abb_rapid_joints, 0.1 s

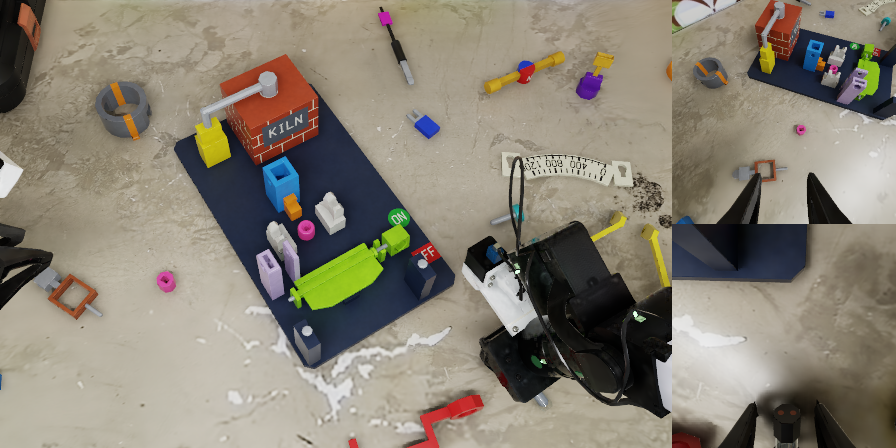R joints 27 74 32 -28 -1 -4, 217 -183 18, 27 17 -95, 52 -85 -1, 43. L joints 14 59 50 -48 37 43, 262 267 185, 55 -48 -68, -65 -76 1, 33. Camera 11 17 709, 46 -3 -89, -3 -100 2
T_ROB_R: MoveAbsJ [26.7,74.4,32.0,-28.3,-1.1,-3.8], vmax, fine, tool0;
T_ROB_R: g_MoveTo 43.3;
T_ROB_L: MoveAbsJ [14.4,58.8,50.0,-48.5,37.3,42.8], vmax, fine, tool0;
T_ROB_L: g_MoveTo 32.9;

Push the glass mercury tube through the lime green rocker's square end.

T_ROB_R: g_MoveTo 38.0;
T_ROB_L: g_MoveTo 33.7;
